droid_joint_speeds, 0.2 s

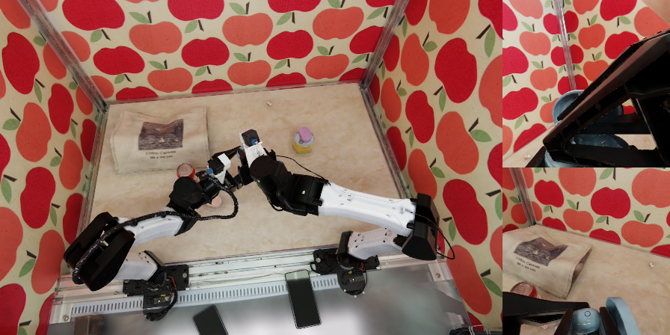R joints 64 72 60 -11 38 13, 260 -9 297, 88 38 -29, 40 -92 1, 20. L joints -45 79 27 66 13 5, 252 -8 269, 50 -84 23, -83 -54 -14, 59. Camera -164 3 977, 48 -3 -88, -10 -99 -2

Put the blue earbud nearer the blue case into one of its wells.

[0.01, 0.02, 0.03, -0.07, 0.02, 0.05, 0.62, 0.00, 0.00, 0.00, 0.00, 0.00, 0.00, 0.51]
